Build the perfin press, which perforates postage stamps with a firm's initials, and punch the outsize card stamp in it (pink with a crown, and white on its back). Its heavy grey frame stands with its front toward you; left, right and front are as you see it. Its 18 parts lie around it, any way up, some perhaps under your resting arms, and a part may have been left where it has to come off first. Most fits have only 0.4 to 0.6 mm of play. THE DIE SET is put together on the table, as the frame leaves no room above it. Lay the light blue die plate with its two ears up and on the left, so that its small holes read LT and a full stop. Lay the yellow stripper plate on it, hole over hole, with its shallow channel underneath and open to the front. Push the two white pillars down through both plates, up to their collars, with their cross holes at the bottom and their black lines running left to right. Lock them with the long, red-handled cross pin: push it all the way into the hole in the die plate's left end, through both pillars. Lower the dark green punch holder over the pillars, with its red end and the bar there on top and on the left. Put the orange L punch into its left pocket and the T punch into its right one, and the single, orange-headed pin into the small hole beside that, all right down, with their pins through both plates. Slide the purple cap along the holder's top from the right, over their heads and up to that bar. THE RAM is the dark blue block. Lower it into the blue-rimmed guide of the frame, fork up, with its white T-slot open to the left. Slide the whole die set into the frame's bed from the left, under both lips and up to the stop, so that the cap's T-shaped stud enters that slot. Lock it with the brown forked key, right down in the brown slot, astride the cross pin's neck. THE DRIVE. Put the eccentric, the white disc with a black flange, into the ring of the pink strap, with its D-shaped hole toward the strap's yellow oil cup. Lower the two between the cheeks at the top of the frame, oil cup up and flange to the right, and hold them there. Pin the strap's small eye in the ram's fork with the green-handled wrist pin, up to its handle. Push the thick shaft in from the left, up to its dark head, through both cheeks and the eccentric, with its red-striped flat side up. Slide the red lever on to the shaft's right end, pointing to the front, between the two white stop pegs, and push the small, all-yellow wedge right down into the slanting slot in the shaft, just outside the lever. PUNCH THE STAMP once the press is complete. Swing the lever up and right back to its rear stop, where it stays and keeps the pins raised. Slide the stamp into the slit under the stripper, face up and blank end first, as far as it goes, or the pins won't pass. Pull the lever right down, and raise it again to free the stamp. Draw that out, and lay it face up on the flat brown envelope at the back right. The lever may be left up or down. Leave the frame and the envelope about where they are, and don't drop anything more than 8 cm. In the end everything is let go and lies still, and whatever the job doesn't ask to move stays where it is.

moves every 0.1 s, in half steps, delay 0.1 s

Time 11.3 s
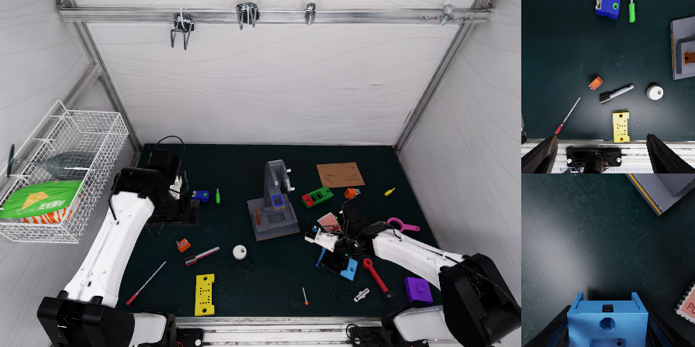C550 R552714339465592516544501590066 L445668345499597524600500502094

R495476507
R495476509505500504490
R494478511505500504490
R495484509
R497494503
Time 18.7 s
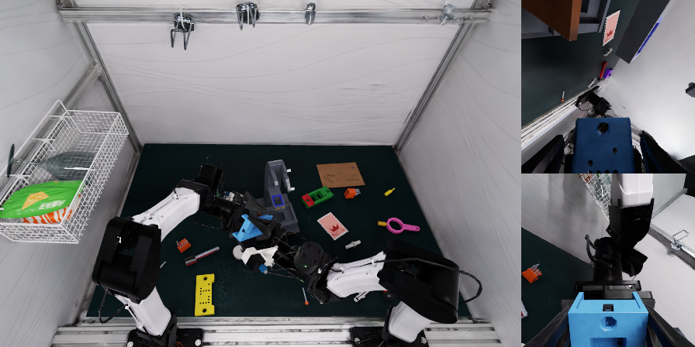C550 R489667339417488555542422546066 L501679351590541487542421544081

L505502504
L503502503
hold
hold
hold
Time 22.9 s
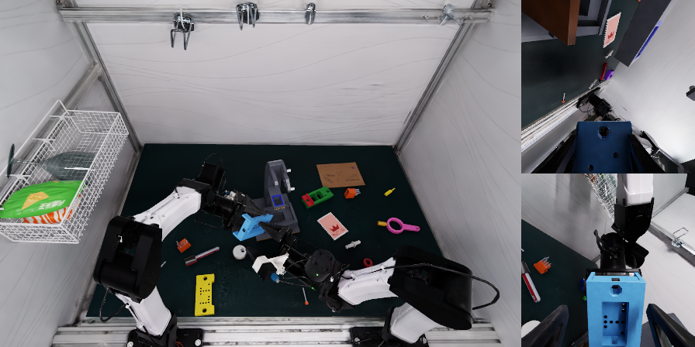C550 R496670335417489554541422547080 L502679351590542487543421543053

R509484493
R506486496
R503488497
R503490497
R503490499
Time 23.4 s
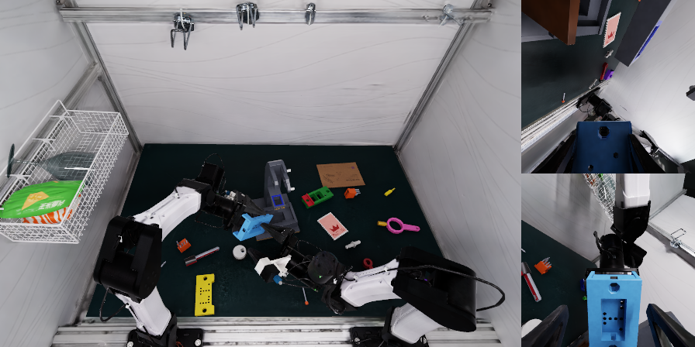C550 R497669334417488554541422547080 L502679351590542487543421543053

R504490499
R504492501
R502496501
hold
hold
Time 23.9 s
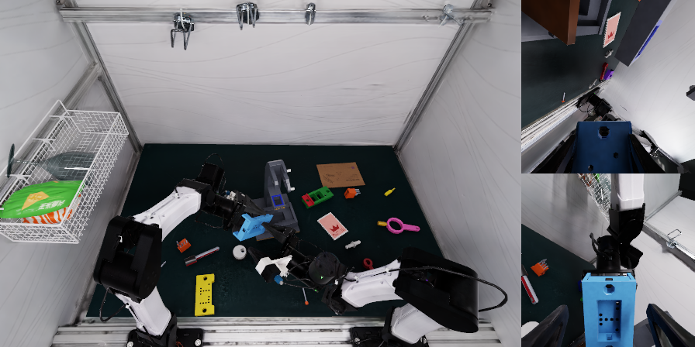C550 R498667333417487555543422546080 L502679351590542487543421544053

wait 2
R511508506489502494500
R521512512478504490500
R532518518467508486500
R536530523457510483500
R548544538450516480500 L501500498509502503490
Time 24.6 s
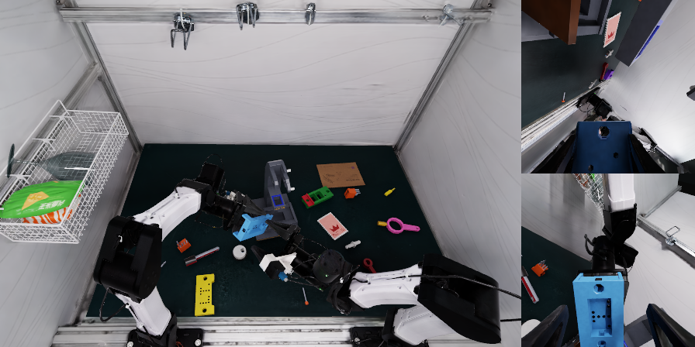C550 R501664334418490556544425550080 L502679351590542487543421544053

R559548548444520478500 L502500494520506505490
R569544552443524482500 L501500492527508507490
R573536547442526484500 L501498492533510509490
R576540537441526486500 L504496489543514511490
R581544530441528486500 L506500483549518511490
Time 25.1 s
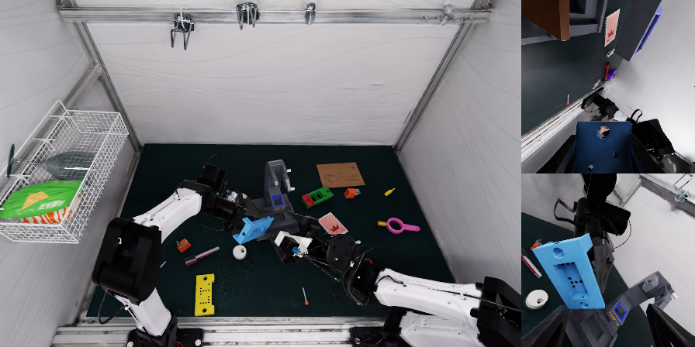C550 R514665342427511567547437562080 L503680350589544487546418534053

R586546521441530488500 L507508475553520512490
R589546512440530490500 L507512475557522513490
R592542503442532490500 L507514479557522512490
R595540495443532493500 L508514484559522512490
R594538486445534494500 L507516486560522510490
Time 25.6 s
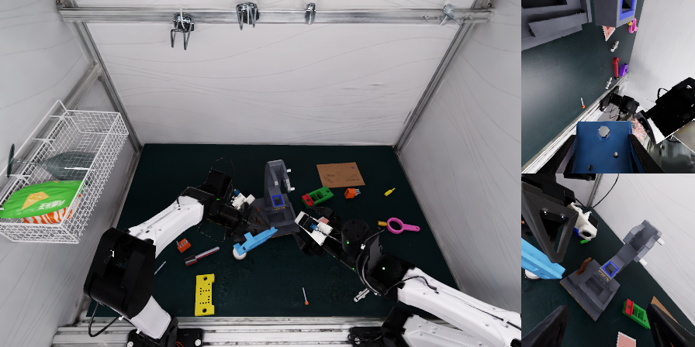C550 R531669347442534574559454567080 L505682342585552487552415505053

R596538481446534496500 L507516486560522510490
R595538472446536496500 L506516489560524510490
R595536465448536499500 L507516492560524510490
R591532458448536499500 L506516494561524508490
R590528453449538501500 L506518494561524508490
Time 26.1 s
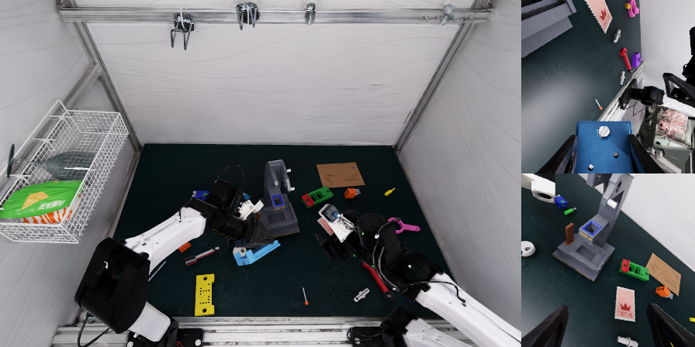C550 R551673344462556573575472560080 L507686335580559489554422468053

R585526445449538501500 L508518496561524508490
R581526439450538504500 L509516499561524507490
R576524435450538504500 L510516501563524507490
R574524435452540504500 L511516504563524507490
R567518436454540505500 L513516507564524505490
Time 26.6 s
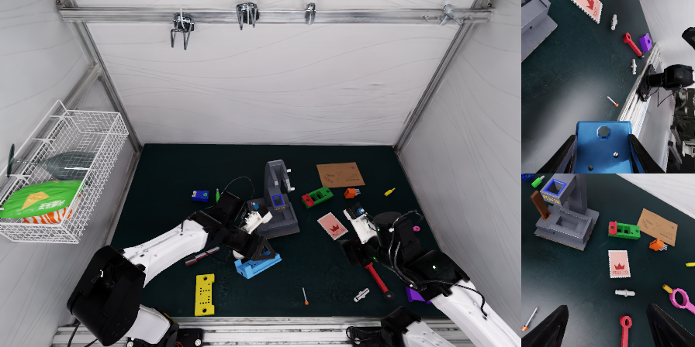C550 R565675337478571566587485546080 L508691330576564492548435442053

R562514437456540506500 L514516509562522505490
R554510443458540506500 L515516512562522505490
R548506447458540506500 L518514515564522503490
R539506461459542507500 L521514520564522503490
R535508474457542508500 L522514522564522503490
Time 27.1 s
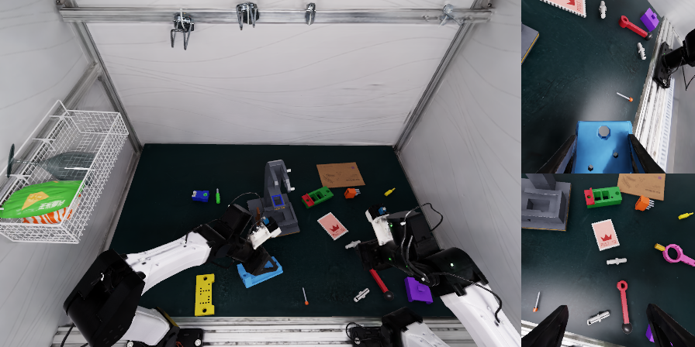C550 R576675330491583555597494524080 L510698326573568497537456418053

R523516508459538507500 L528514529565522502490
R512522538461534503500 L532516530563520501490
R502520537469524504500 L527512533551514501490
R498510518482514504500 L531524534544510503490
R501496498494510504500 L534530535539508503490
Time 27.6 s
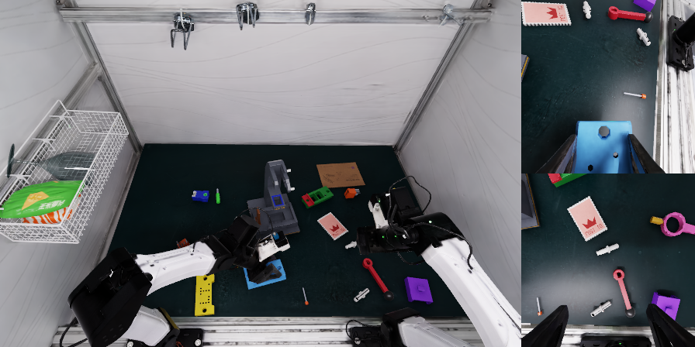C550 R580681336501594533600497504080 L515703325572569504522483404053

R500484494501506504500 L536536530535508504490
R500486494499504504500 L526522528529504502490
R500490494 L520514533523500500490
R500490494 L518510534522498499490
R501494492 L517516529517496500490
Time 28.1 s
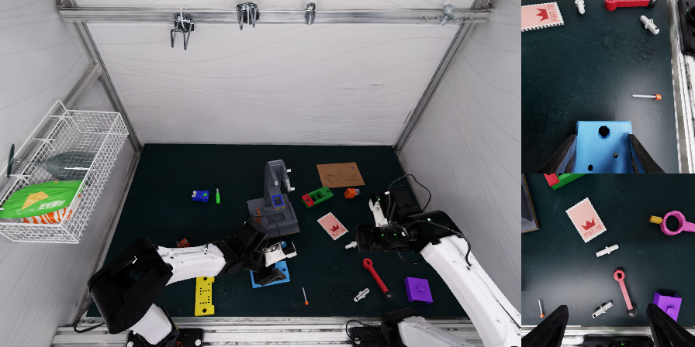C550 R580679336500593536600499503080 L518710326571570506516492402053

R501500492 L514516526517496500490
R501502492 L515512524515496499490
R502502494 L512510525515496499490
R501502498 L512512525515496499490
L512512525515496501490
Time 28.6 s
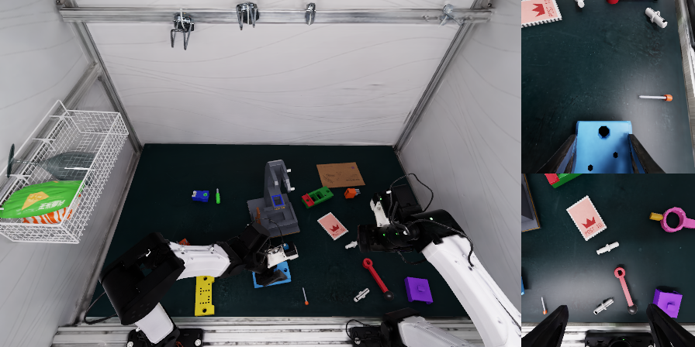C550 R580679335500594534600500501080 L520714327571570507516494401053

L509506522513496500490
L510500520513496500490
L509494522513496498490
L507494522513496498490
L507496522511496498490
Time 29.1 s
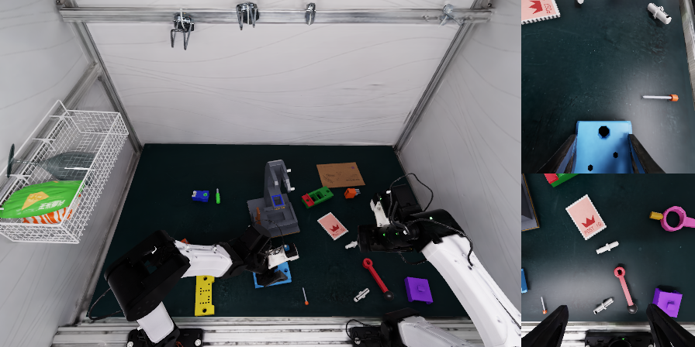C550 R580679335500594533600499501080 L520715328570571508515495401053

L508496520511494500490
L505498517509496499490
L504498512506496500490
L503498510
L501500504
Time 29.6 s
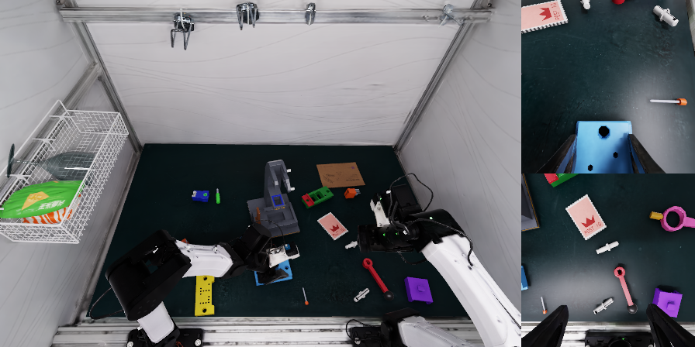C550 R580679335500594533600499501080 L521715330570570512517500402053

hold
hold
L501504498
L503510499
L501514498
L501510498
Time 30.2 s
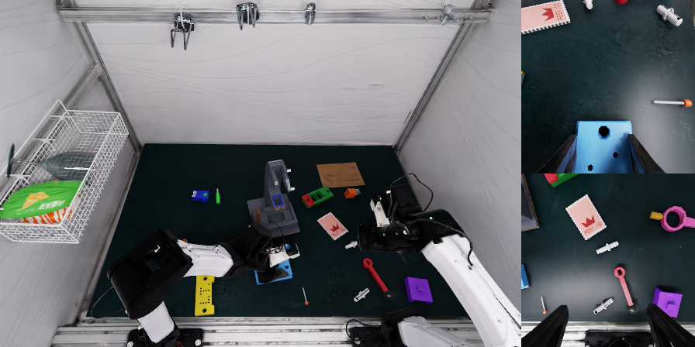C550 R580679335500594533600499501080 L521716330570570513518500402053

L499506497
L496508494
L496508494
L496508494
L496508494
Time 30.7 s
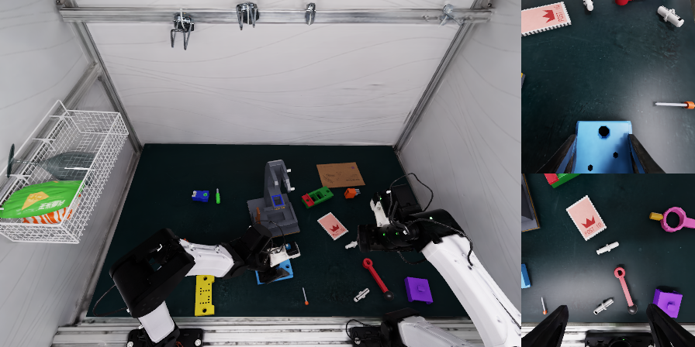C550 R580679335500594534600500501080 L522716331571569514518501402053

L496508494
L496508494
L496508494
L496508494
L496508494
L496508494
L496508494
L496504499
L497500501
L497500501497500503518
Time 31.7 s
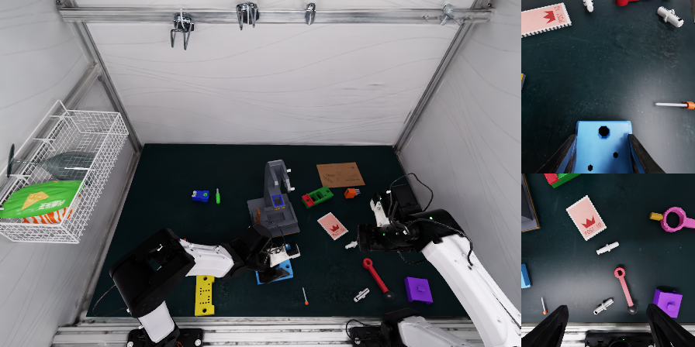C550 R580679335500594534600500501080 L522716331571569514518501402053

L497500501497500503518
L499496502497500501514
L506486508
L507482509
L509482510
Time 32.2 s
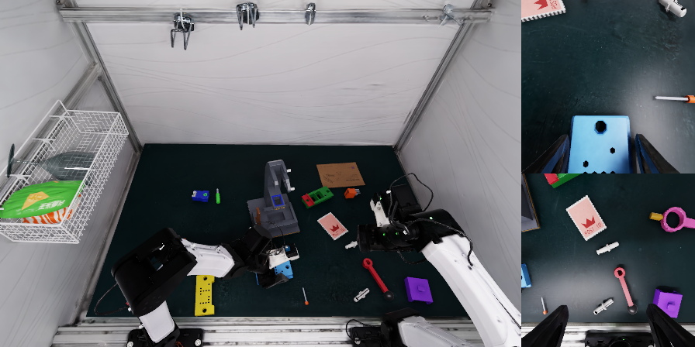C550 R580679335500594534600500501080 L520718330569571511517499402070

L485468501501500498500
L458454494497500501500
L453452490497500503500
L455462490494494506500
L457486485486488510500
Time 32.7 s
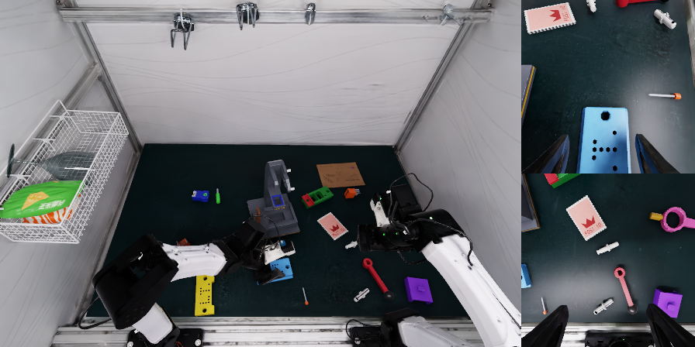C550 R580679335500594534600500501080 L517711330570570513519499402070

L456490487481480512500
L457480496482474510500
L451476495480464514500
L446476498478458515500
L440478496476452519500
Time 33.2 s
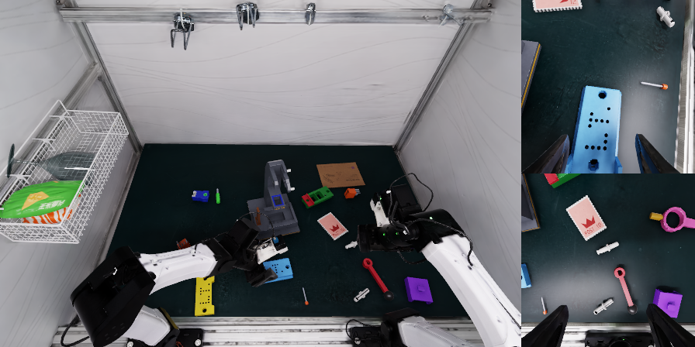C550 R580679335500594534600500501080 L510707327564576512530490405070

L437484493476450519500
L432490489476448521500
L429494486475448523500
L428496483477446524500
L426494482479446522500
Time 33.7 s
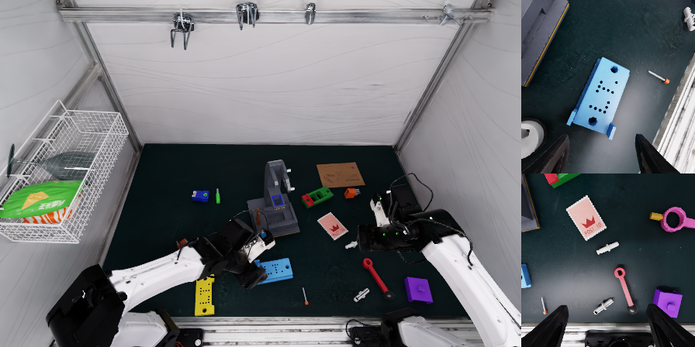C550 R580679335500594534600500501080 L498704324551585515558480421070

L424496482481444523500
L422496481483444524500
L420500481485444524500
L419500478485444524500
L417500477489444526500
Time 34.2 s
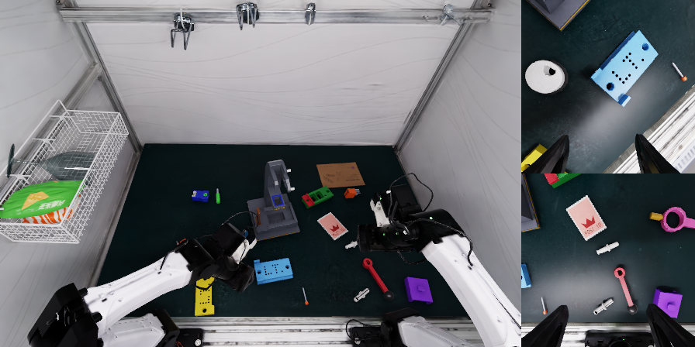C550 R580679335500594534600500501080 L486703320536592518581479445070

L413502476489444526500
L413504476491444526505
L411504477493444525505
L411506477497444527500
L411510477498446525500
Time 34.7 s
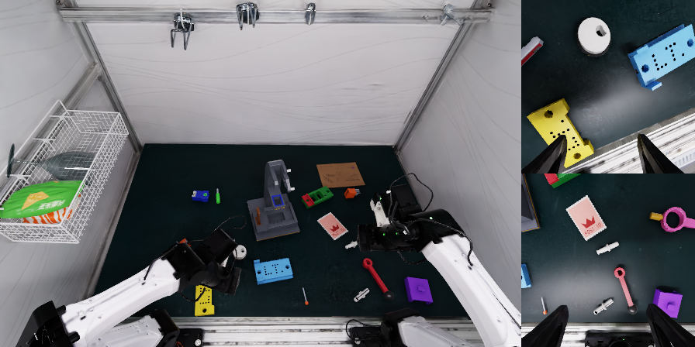C550 R580679335500594534600500501080 L474702316520596521595485474075

L414516479500448525500
L417520482500452525500
L430516488501462522500
L443522493504470518500
L454524499503478516500
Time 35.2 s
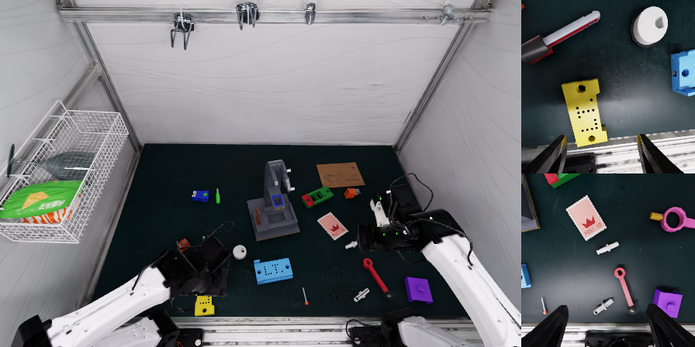C550 R580679335500594534600500501080 L465703313508597523600493497075

L460528501503482516500
L466524505504484514500
L470524507506486513500
L471522509507486511500
L471522509507486511500
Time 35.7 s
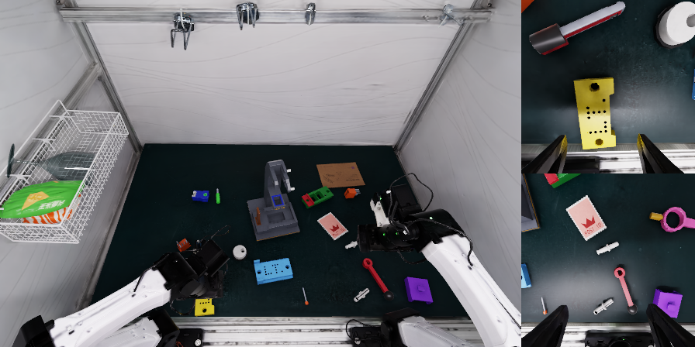C550 R580679335500594534600500501080 L462707312503597523600496504075

L475516510506488508500
L478512507506492508500
L481508506506494508500
L480508504505496510500
L480506504505496510500
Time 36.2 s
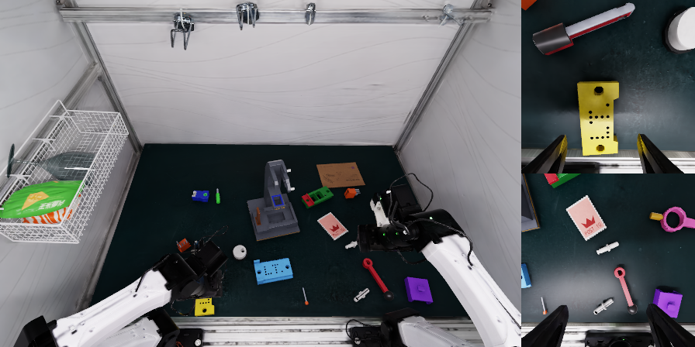C550 R580679335500594534600500501080 L461708313502597524600496507075

L480506504505496510500
L482506502504496508500
L489502502502496505500
L494500500
hold
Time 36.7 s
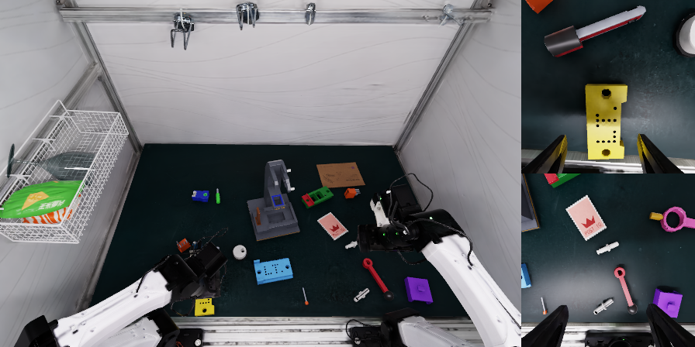C550 R580679335500594533600500501080 L458709314498597526600500510075

hold
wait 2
L501516504
L503528510500504500500
L504534514
L509528518503506499500
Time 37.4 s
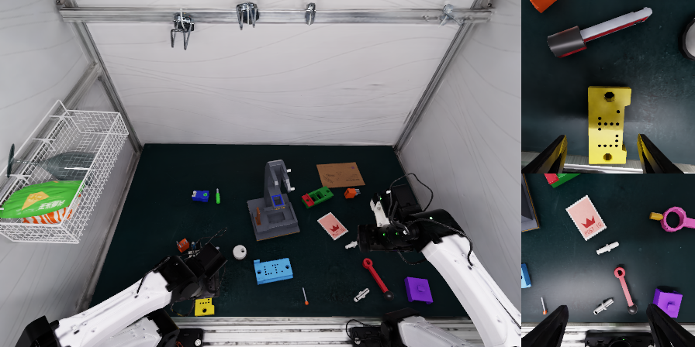C550 R580679335500594533600500501080 L458711314497597526599500511075

L513522517503506497500
L512520515503506497500
L508518513501504496500
L507518511
L507518511
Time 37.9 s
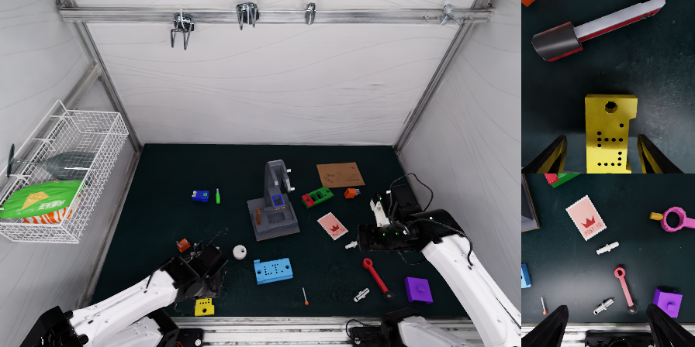C550 R580679335500594533600500501080 L457716315496597525599502511075

L508518507501506496500
L508512507501506496500
L509508505501506496500
L509504505
L508504503
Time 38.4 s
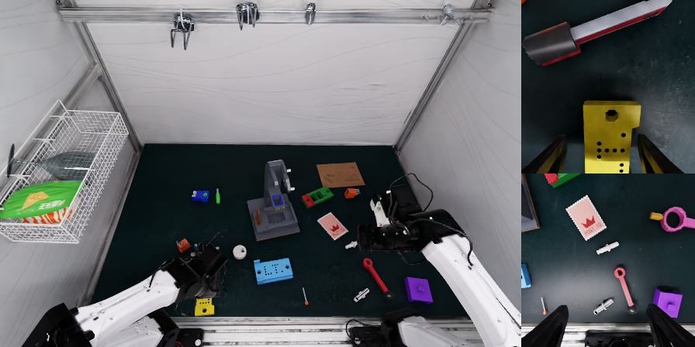C550 R580679335500594533600500501080 L457718316496596526599501510075

L508504503
L506502500
L506502500
L504502499
hold
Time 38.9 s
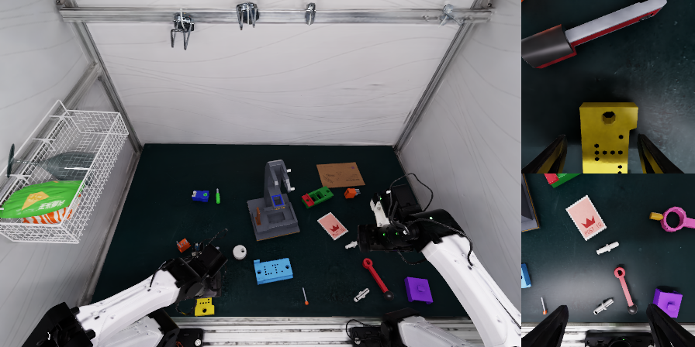C550 R580679335500594533600500501080 L458719317497596527600501508075

hold
hold
hold
hold
L500500500500498500460
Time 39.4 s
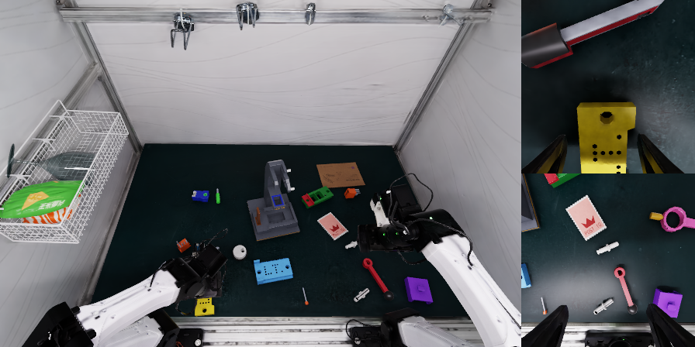C550 R580679335500594533600500501080 L458719317498596526600500508075

L500500500500498500460
L500500500500498500477
L500500500500498500488
L500500500500500500488
L500500500500500500488
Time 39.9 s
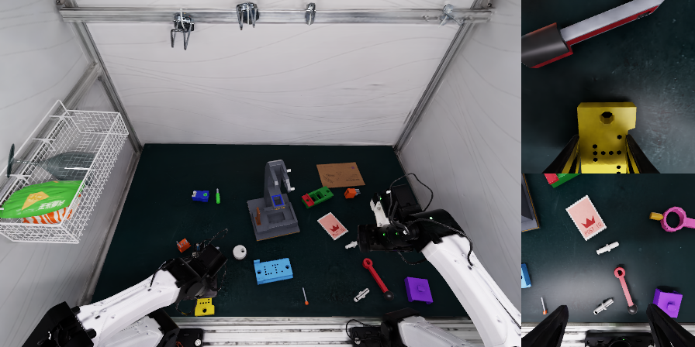C550 R580679335500594533600500501080 L458719317498596526600500508047

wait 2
L500478500
L500456500
L500456500
L503462503
L500480500
L500488500
L503486503
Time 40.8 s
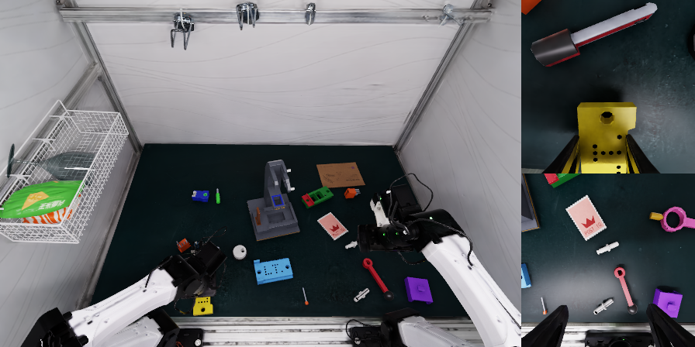C550 R580679335500594533600500501080 L458715316497597525600501508047

L504486506
L504488506
L504490506
L503496503
hold
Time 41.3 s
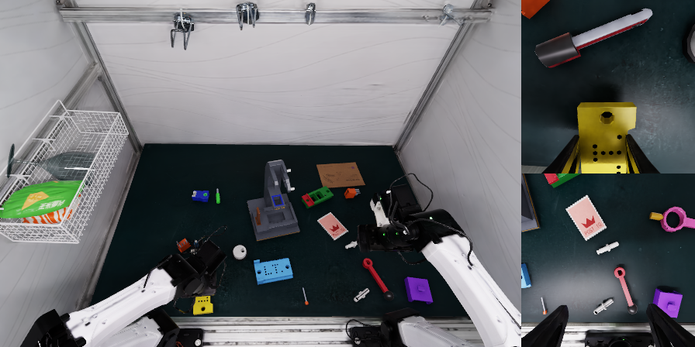C550 R580679335500594533600500501080 L458713316497597526600500508047

hold
hold
R491496495498486506500 L508488501497510501490
R480492491499470510500 L516476503496520501490
R474494489500460513500 L524466504495530502490
R470496488502458513500 L523466502494536504490
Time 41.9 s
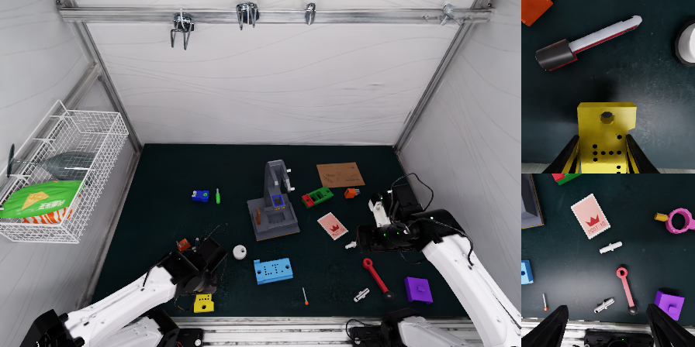C550 R579679335496594533600502508080 L460710318499597526600500505047

R470498488504456514500 L531470502492544506490
R468502489504456514500 L540470506492550506490
R467506491507452515500 L550476509492556506490
R467510493510448518500 L556478511494560504490
R466510494518446521500 L557486512495560502490
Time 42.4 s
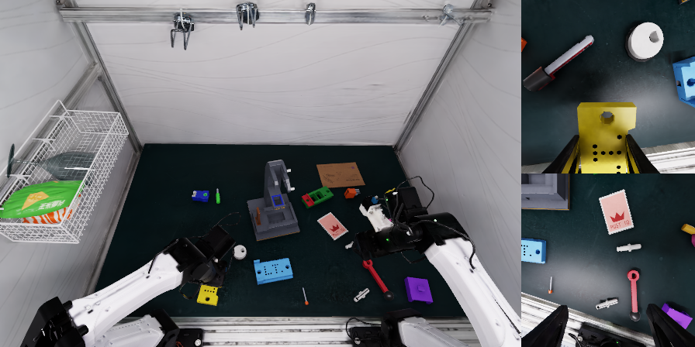C550 R574681332479593529594511534080 L469703321505597523597501476047

R465510498522446522500 L561488515496560501490
R462508499527444524500 L562492515497560501490
R461506501530444523500 L568494517498562499490
R463506502534446523500 L572496517501562496490
R463502504536446523500 L574498519501562496490
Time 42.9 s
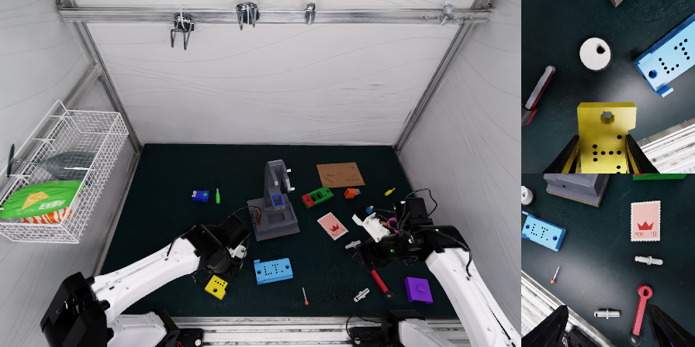C550 R571686331462587529581516557080 L478701324510598518586501448047

R465504503539450522500 L574502518502562494490
R468504501539452522500 L576504518502562494490
R468506500541456521500 L578508514505560493490
R470504500543458521500 L578510514505560493490
R469508498542460519500 L576514512505560493490
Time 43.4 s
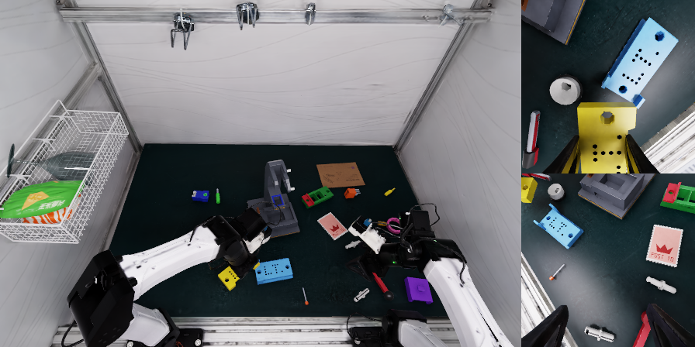C550 R567691329443576533560511579080 L492701327516598513560501420047

R470508496540462518500 L574514513503556492490
R475500498533470516500 L557510507503542492490
R482490502524480510500 L551510505503538492490
R485482505518488508500 L546510501503536492490
R488484504512492508500 L546512501503536492490
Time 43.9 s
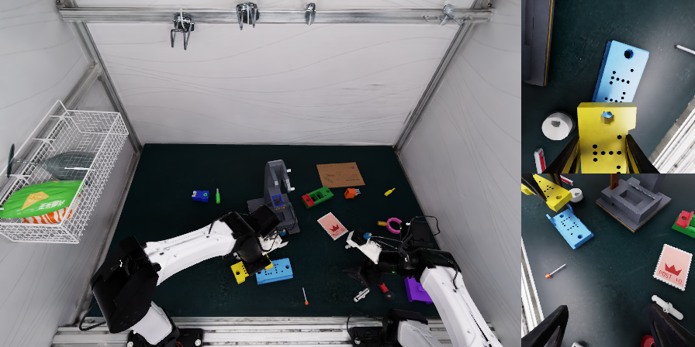C550 R565694329435568534549503587080 L500703329520597510541501409047

R489488500508494507500 L540512501502530494490
R490490499504494508500 L536510500502528494490
R492494497502496505500 L534510499502526494490
R494496498 L535510497501526492490
L533510497501526492490
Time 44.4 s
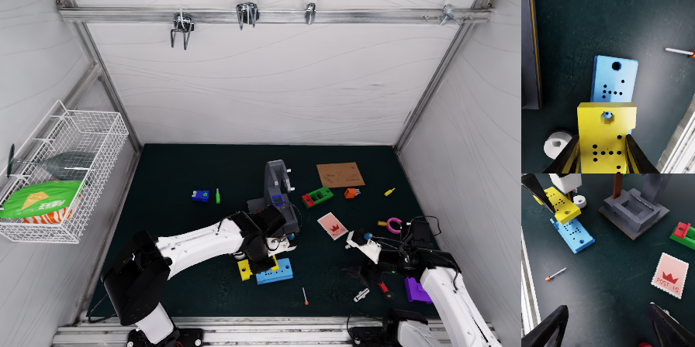C550 R563693329432564535546500589080 L505705329523597508526502403047

L535510497500526494490
L530508498500522494490
L524506498500516494490
L518504496500510494490
L514504496499508496490
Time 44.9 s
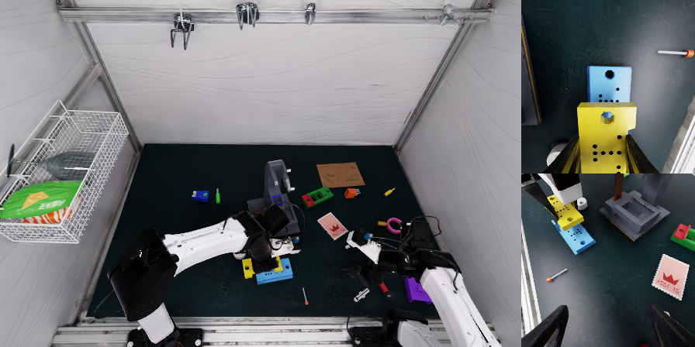C550 R563692329432564535546500589080 L507706330524597506518502402047

L514506496499508496490
L514504496499508496490
L512506496499506496490
L508504496
L503504497
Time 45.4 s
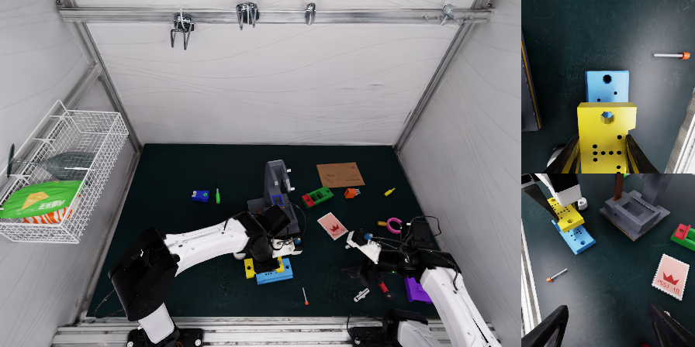C550 R563692329432564535546500589080 L509706329526596506515502401047

L499504497
L497506497
L497506497
L497504497
L495504496
L494504498
L494504498
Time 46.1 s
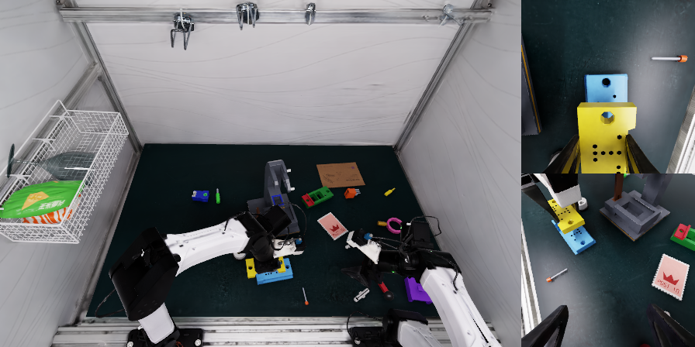C550 R563692329432564535546500589080 L510706329527596505514502401047

L496502499
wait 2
L513502505499498502490
L523502506
L529502508
L532496511
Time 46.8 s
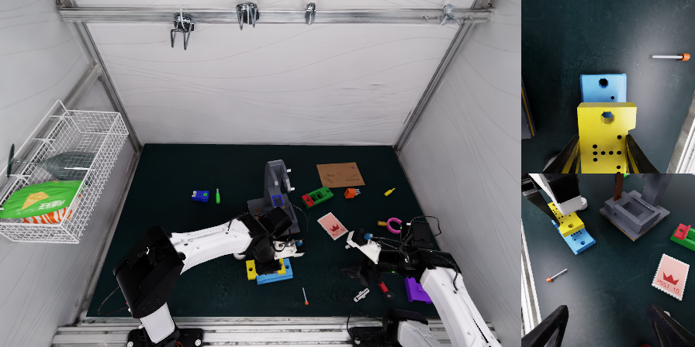C550 R563692329432564535546500589080 L511708329525597503513500401047

L529492514503494497490
L527494514503494497490
L527496514503494497490
L526494516505496498490
L522496516505496498490
